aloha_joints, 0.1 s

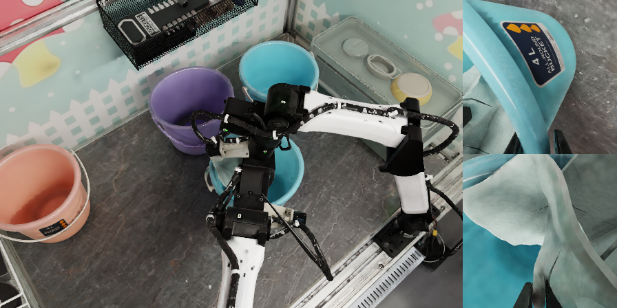R joints 41 117 119 -81 0 -11, 324 -22 179, 15 13 -98, 78 -62 4, 9. L joints -48 82 71 -48 0 91, 247 43 170, 36 -37 -86, -59 62 -52, 19. Camera 7 286 962, 41 -32 -86, -62 -79 0
[-0.831, 1.434, 1.231, -0.836, -0.007, 1.580, 0.21, 0.717, 2.040, 2.078, -1.417, -0.008, -0.189, 0.09]

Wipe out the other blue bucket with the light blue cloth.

[-0.829, 1.441, 1.242, -0.857, -0.001, 1.594, 0.06, 0.704, 1.993, 1.894, -1.308, 0.011, -0.196, 0.00]
